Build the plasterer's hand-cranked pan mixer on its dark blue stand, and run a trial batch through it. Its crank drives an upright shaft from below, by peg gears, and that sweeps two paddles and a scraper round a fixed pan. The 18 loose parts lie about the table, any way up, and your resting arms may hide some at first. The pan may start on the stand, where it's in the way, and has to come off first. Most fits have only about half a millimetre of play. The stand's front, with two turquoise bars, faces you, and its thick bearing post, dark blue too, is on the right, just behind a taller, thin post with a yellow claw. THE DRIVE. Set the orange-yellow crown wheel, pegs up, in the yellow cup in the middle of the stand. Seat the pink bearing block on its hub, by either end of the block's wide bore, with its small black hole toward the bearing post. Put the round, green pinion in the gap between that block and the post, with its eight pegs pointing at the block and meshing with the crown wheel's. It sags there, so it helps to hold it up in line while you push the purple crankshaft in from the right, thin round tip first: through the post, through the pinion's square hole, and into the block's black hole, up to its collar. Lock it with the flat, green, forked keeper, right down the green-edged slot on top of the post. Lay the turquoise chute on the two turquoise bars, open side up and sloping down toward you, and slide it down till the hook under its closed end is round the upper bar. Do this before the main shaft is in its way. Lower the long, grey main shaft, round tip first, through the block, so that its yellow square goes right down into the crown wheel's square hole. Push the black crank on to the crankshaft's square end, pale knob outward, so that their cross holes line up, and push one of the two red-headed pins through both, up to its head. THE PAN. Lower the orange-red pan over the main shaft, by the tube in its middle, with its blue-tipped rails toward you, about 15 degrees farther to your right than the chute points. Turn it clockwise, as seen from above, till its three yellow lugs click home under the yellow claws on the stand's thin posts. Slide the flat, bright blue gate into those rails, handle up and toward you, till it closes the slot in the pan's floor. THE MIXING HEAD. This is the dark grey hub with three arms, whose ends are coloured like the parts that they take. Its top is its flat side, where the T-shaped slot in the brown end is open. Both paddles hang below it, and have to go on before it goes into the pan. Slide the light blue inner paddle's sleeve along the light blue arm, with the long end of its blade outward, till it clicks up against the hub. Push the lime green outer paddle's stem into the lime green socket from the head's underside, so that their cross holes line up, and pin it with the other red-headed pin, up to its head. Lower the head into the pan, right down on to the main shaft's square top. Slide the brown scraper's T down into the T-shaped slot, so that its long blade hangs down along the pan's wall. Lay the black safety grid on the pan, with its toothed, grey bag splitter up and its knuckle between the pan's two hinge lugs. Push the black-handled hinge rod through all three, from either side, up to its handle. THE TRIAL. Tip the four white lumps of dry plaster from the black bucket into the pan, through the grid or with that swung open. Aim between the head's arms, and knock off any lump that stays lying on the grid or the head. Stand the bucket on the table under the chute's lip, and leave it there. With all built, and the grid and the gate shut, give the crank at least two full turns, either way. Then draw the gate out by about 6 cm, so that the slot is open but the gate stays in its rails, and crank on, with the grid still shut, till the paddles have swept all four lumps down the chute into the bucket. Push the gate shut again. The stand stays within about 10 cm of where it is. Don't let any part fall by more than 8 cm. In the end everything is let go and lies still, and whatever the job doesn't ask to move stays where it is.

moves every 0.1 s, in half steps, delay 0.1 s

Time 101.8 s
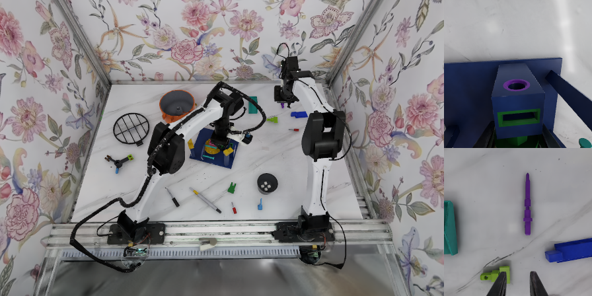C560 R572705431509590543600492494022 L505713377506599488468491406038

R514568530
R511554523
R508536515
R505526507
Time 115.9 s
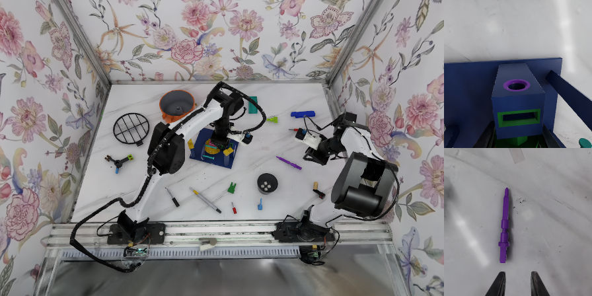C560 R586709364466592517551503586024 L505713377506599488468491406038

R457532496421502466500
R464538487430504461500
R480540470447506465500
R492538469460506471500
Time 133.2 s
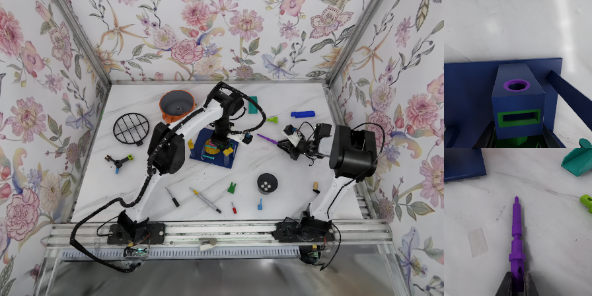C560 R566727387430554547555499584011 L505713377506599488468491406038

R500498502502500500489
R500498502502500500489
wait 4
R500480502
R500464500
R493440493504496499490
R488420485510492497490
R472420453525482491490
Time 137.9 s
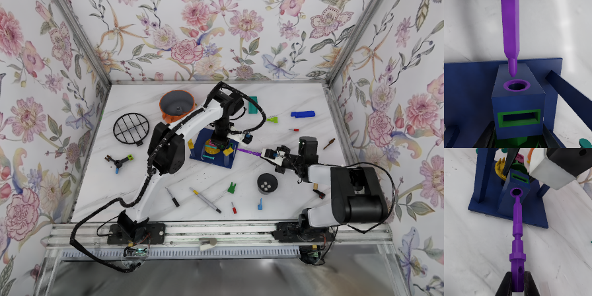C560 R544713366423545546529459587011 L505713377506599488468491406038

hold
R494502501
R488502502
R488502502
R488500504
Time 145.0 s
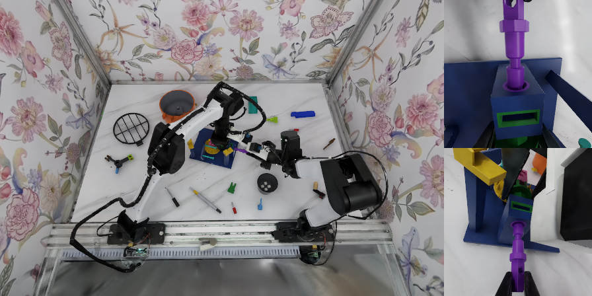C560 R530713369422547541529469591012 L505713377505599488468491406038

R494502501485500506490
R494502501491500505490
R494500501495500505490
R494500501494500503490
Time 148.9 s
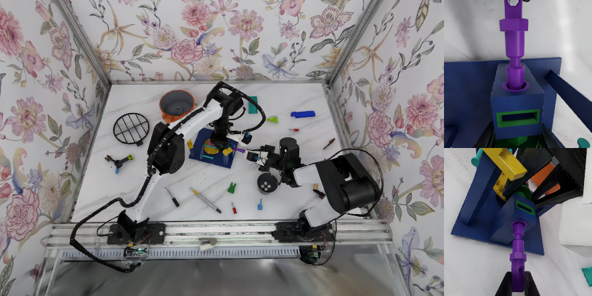C560 R530713370425541552525445579012 L504713377505599488469490406038

R494498501467502510490 L504500499
R494498501467502510490 L504500499
R494498501469502510490 L504500499
R496498501469502510490 L504500499
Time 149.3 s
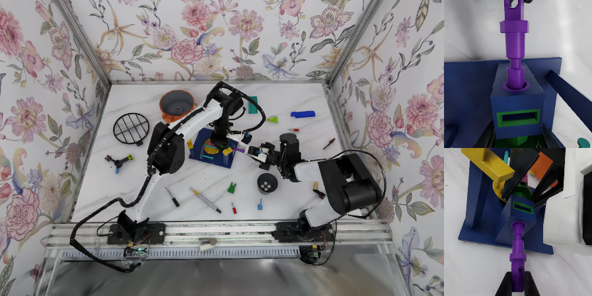C560 R530713370423545546528459587012 L504713377505599488469490406038

R496498501469500510490 L504500499
R496498501477502509490 L504500499
R496500499485502508490 L504500499
R496500501491502505490 L504500499
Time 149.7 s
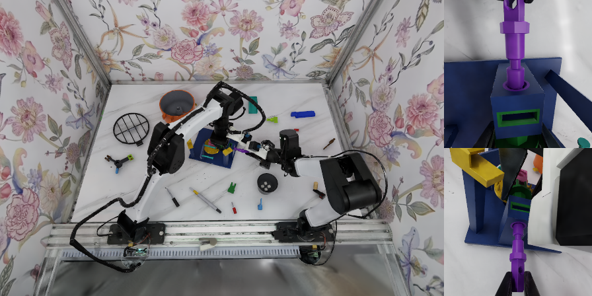C560 R529713370422548540529470591012 L504713377505599488469490406038

R496498501495502505490 L504500499
R496498501495500505490 L504500499
R496498501 L504500499
R496498503 L504500499
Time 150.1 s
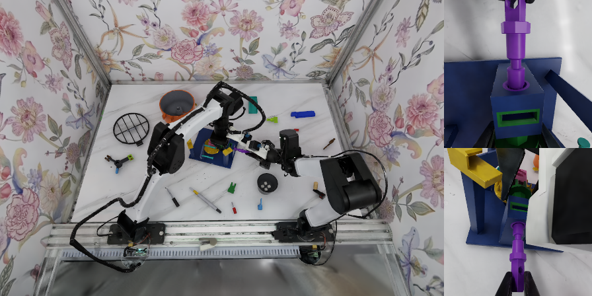C560 R529713369422548539530473592011 L504713377505599488469490406038

R496498503 L504500499
R496498503 L504500499
R496498503 L504500499
R493494505510502499490 L504500499
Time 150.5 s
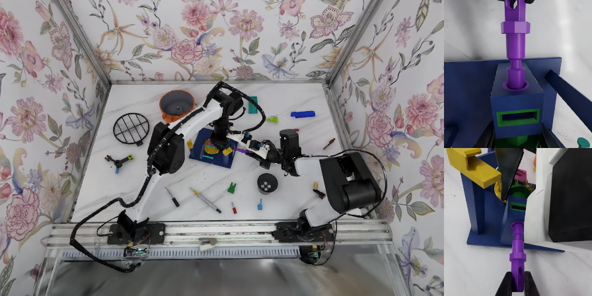C560 R529713369421548539530474592011 L504713377505599488469490406038

R489492506518502498490 L504500499
R485488508526502495490 L504502499
R481484511533502494490 L504500499
R500500500500500500490 L504500499
R500500500500500500490 L506502497
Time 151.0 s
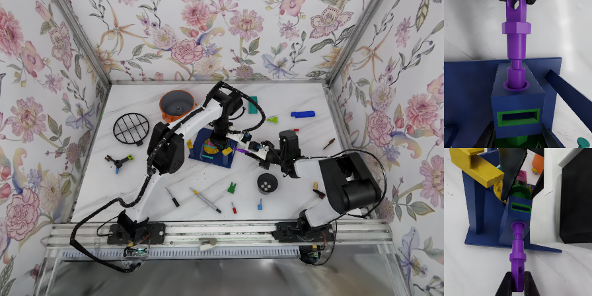C560 R529713370422547541530470591011 L504713377505599488469490405038

R502498498 L508502497
L508500497
L508500497
R506498497508500499490 L508500497
R512496496514500496490 L508500497
R514496496521500493490 L506500497
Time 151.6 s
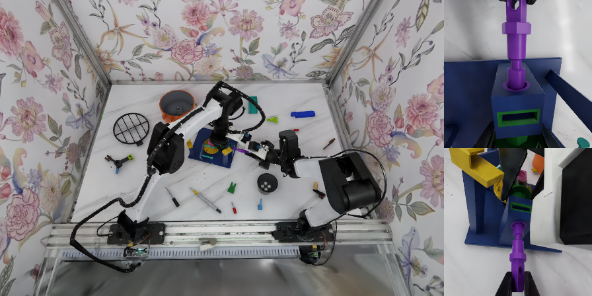C560 R529713370422547541530470591012 L504713377505599488469490405038

R513494494527498492490 L506500497
R506492497533498490490 L506500497
R500492500535500489490 L506500497
R496492503531500492490 L504500497
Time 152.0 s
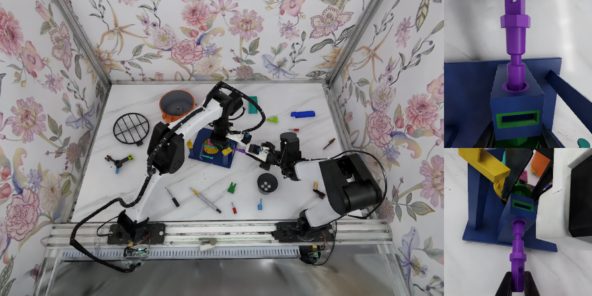C560 R530713369423545545529462588012 L504713377504599488468490406038

R495492505527502492490 L504500497
R495492505512500496490 L504500497
R495492505500500500490 L504500497
R494494503488500504490 L504500497
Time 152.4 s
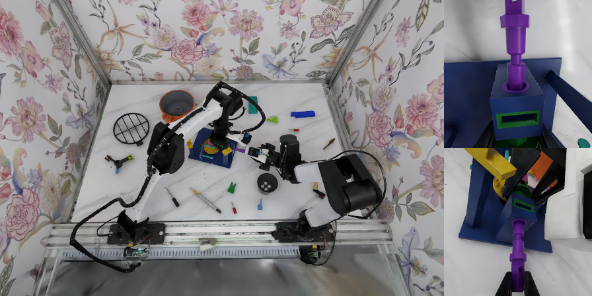C560 R530713370424544548528456585012 L504713377504599488468490406038

R494494503481500507490 L504500497
R496494503477500507490 L504498497
R498494502475500509490 L504498497
R496494501487500506490 L504500497
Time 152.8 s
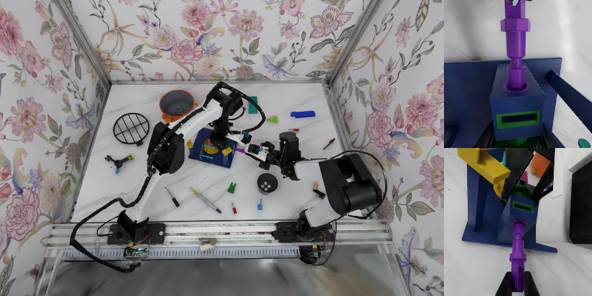C560 R529713370423546543529465589011 L504713377504599488468490406038

R494494499500498502490 L504498497
R494494499514498498490 L504498497
R494494501522500495490 L504500497
R494494501522500495490 L504498497
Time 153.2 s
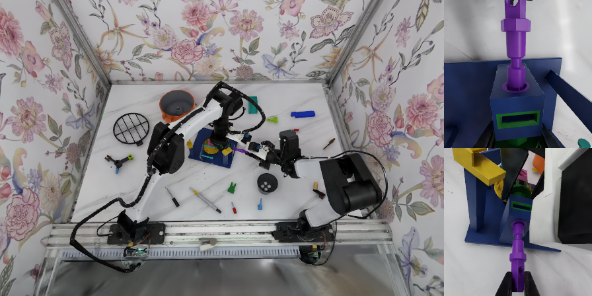C560 R529713369422547542529468590012 L504713377504599488468490406038

R496494501520500495490 L504498497
R496494501516498496490 L504500497
R496494501514498498490 L504498497
R496494501514498498490 L504498497
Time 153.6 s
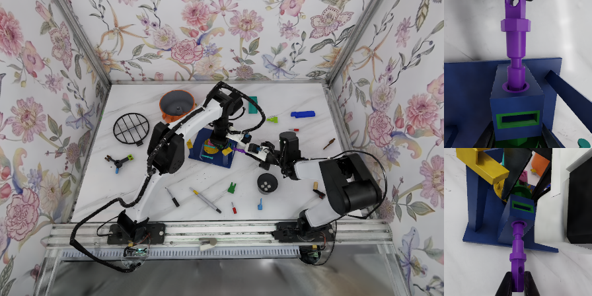C560 R529713370423546543529465589011 L504713377504599488468490406038

R496494501512500498490 L504498497
R496494501510500499490 L504498497
R496494501506500499490 L504498497
R496494501 L504500497
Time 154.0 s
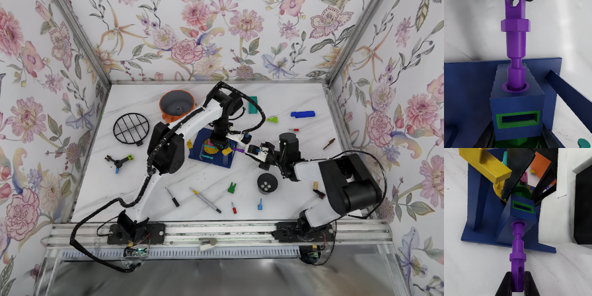C560 R529713370423545545529461588011 L504713377504599488468490406038

R496494501 L504498497
R492494501 L504498497
R488494504 L504500497
R484494504 L504498497
R500500500500500500490 L504498497
L504500497
R502500498 L506500497
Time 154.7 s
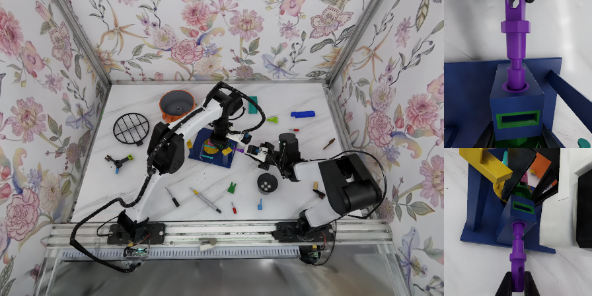C560 R529713370423545546528460587011 L504713377504599488468490406038

L506498497
R502498500 L504498497
R504498501 L506498497
R504498501 L506496497
R504498501 L506496497
R504496501 L506496497
R504496501 L506494499
R502498502 L506496499
L506496499
L506496501
L506496501
L506496501
L506496501
L506494501
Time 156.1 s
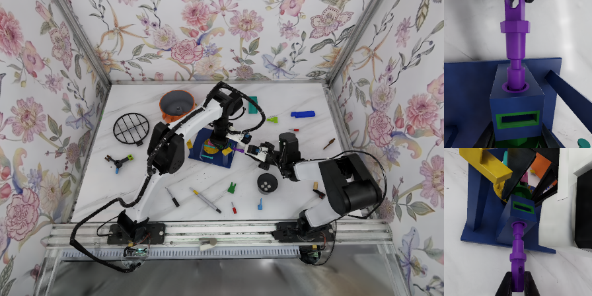C560 R529713370423545545528461587012 L504713377504599488468490406038

L506496501
R500496500 L504494503
L501492504
L499490504
R500496502 L499488504
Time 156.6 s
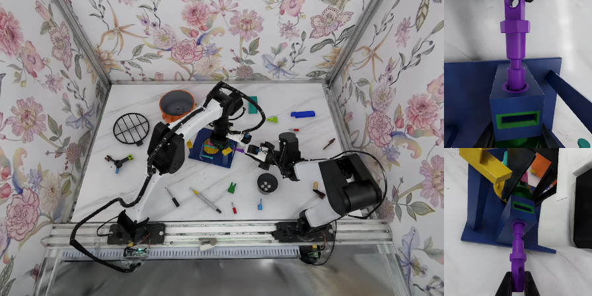C560 R529713370423546545528461588012 L504713377504599488468490406038

R500496502 L499488504
R500496502 L499486504
R500496502 L499486504
R500496502 L499486504
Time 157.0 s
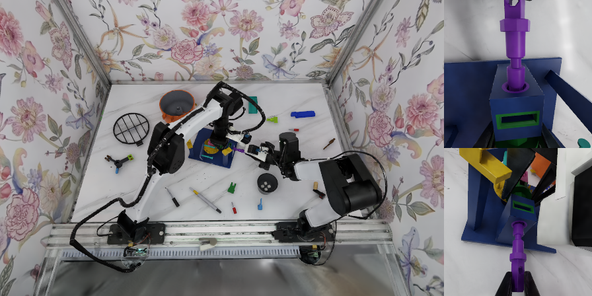C560 R529713370423546545528461588012 L504713377504599488468490406038

R498496502 L499486504
R498496502 L499486504
R498496502 L499488504
R498496502 L499488504
R498496502 L499488504
R498496502 L499488504
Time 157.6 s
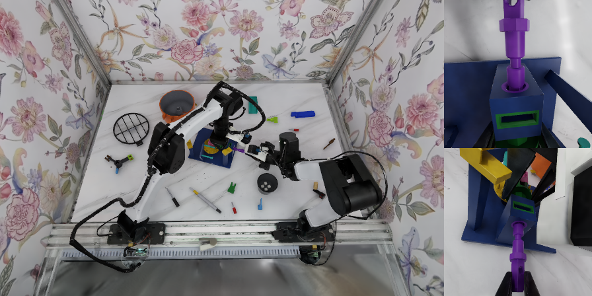C560 R529712370423546545528461588012 L504713377504599488468490406038

L499490504
L499492504
L499492504
L499494504
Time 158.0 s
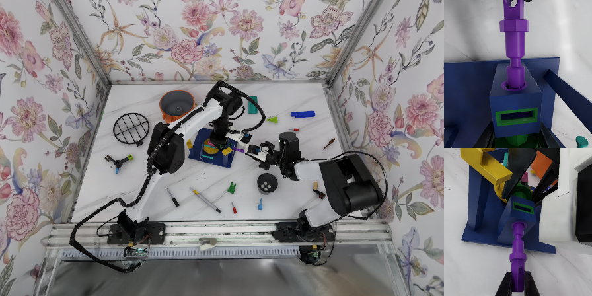C560 R529712370423546545528461588012 L504713377505599487468489406038

R501498504 L499494504
R503498504 L499494504
L499494504
R495498505 L499494504
R489498506 L499494504
R487500508 L499494504
R483500510 L501494504
R481500511 L500494502
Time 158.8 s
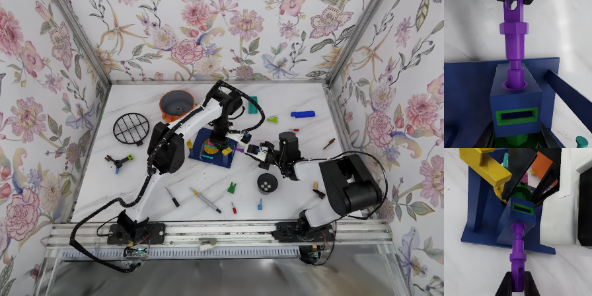C560 R529712370423546545528461588012 L504713377505599487468489406038

R479500511 L498494502
R479500509 L498494502
R479500511 L498494502
R483500508 L498494502
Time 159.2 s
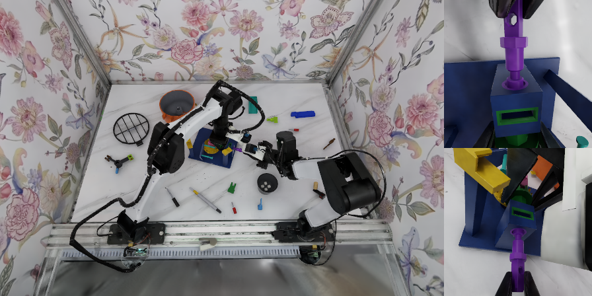C560 R527712370423546545528461588012 L504713377505599487468489406038

R487500508 L498494500
R489500508 L500494502
R491500507 L500494502
R491500507 L498496502
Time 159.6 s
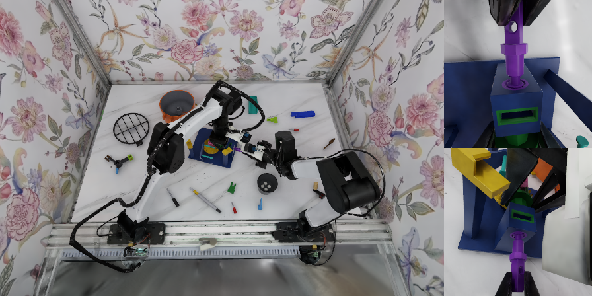C560 R526712371423546545528461588012 L504713377505599487468489406038

R491500507 L500496502
R493500507 L500496502
R497500504 L500496502
L500496502
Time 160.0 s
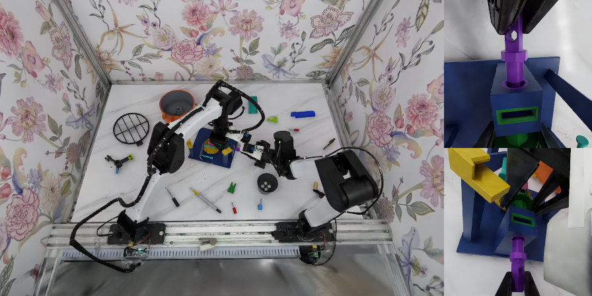C560 R525712371423546545528461588012 L504713377505599487468489406038

L500496500
L500496502
L500496502
L500496500
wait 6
L500496500500498500514
L500496500500498500507
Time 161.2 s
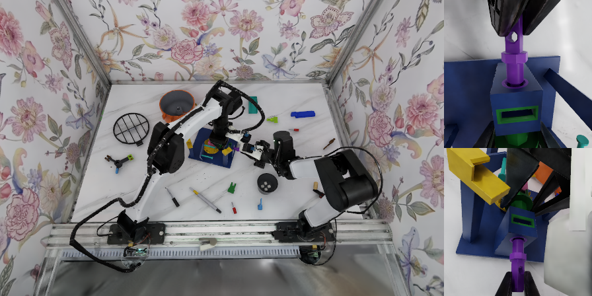C560 R525712371423545545528461588012 L504713377505599487468489406038

L500496500500498498506
L497510496
L495532495493500507500
L493540493491500509500
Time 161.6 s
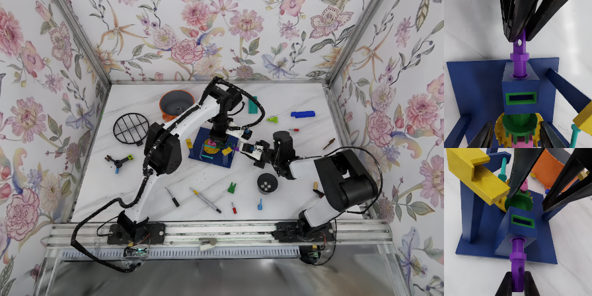C560 R525712371423545545528461588012 L505707378510599492468495405045

L493540493491500509500
L490520497491498509500
L488498500493498507500
L488468502
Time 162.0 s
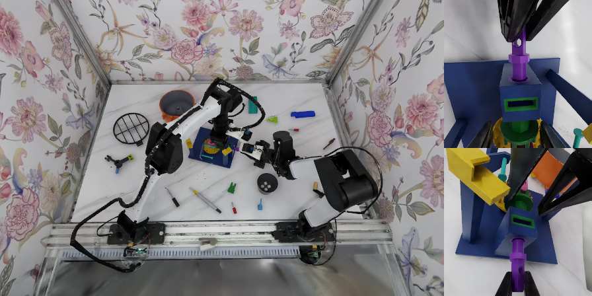C560 R525712371423545545528461588012 L505709378508599490468493406045

L488448502500500502500
L486462498
L483488492495500505500
L481508490493500507500
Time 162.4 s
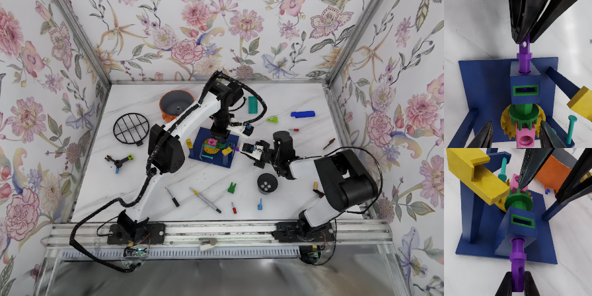C560 R525712371423545545528461588012 L506702379510599492468496405045

L485508494495500507500
L487508496497500504500
L487508496497500504500
L490508497
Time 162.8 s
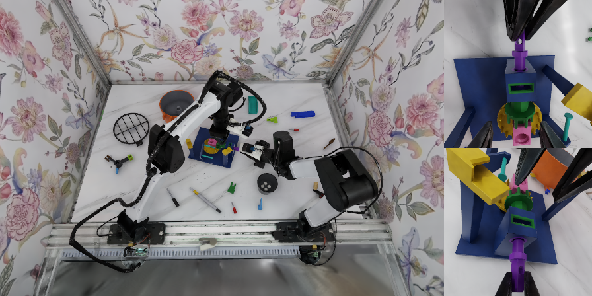C560 R525712371423545545528461588012 L505702378509599491468494405045

L492504501
L496502501
hold
hold
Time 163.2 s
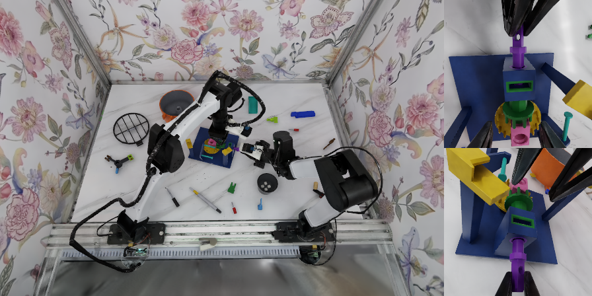C560 R525712371423545545528461588012 L504703378508599490468493405045

hold
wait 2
L500486500
L500472500504500497500
L500462502505500495500
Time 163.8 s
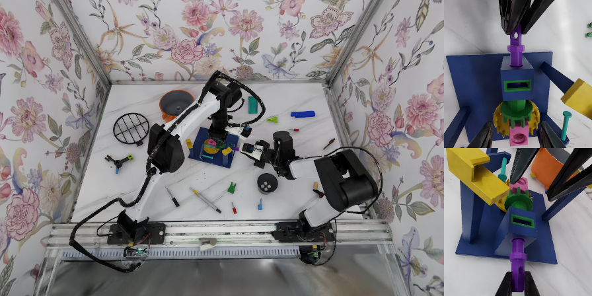C560 R525712371423545545528461587012 L504703378507599489468492406045

L502460502505500495500
L503456504507500493500
L502456502507500493500
L490470497502490498500
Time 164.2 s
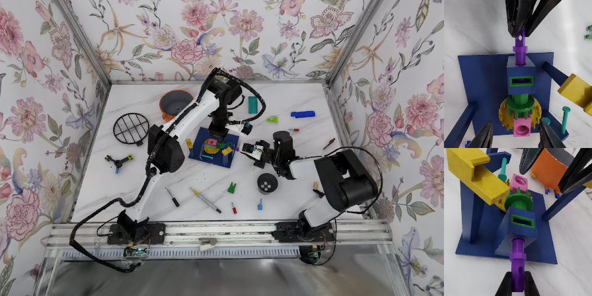C560 R525712371423545545528461587012 L504699379509599492468495405045

L482474500502480498500
L473474510500460500460
L470472520502442498460
L468466536506424497477
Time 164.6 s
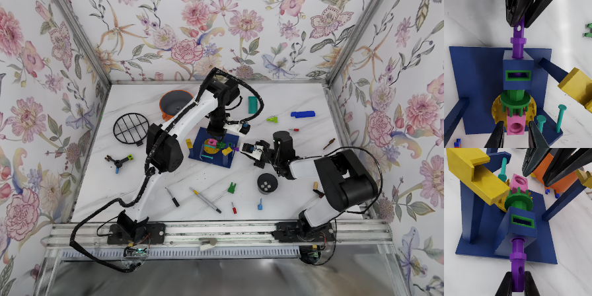C560 R525712371423545545528461587012 L501701379507599489477491403011

L461468541504412499500
L459472544502406502500
L455476544501402504500
L455484540501400504500
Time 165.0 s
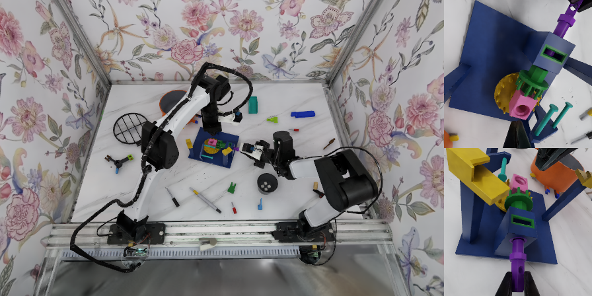C560 R525712371423545545528461587011 L494701384507599490517489402000

L454494536501400504500
L452508531502400502500
L452512531506400501500
L456508536514402498500
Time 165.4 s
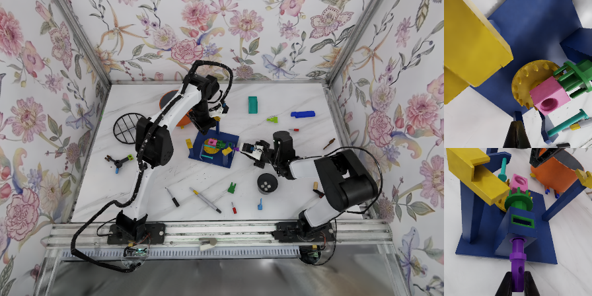C560 R525712371423545545528461588011 L484706386505599486561486422000

L463508543518406498500
L468530534516416498500
L473548528514428498500
L491542525516450496500
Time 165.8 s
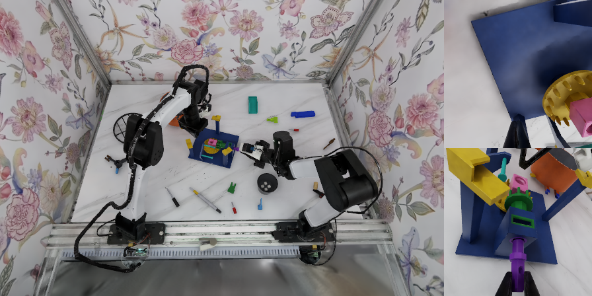C560 R525712371423545545528461588011 L475714387506599488588489454000

L506524531521468493500
L515508536523480491500
L517502534521488491500
L516500532519492493500
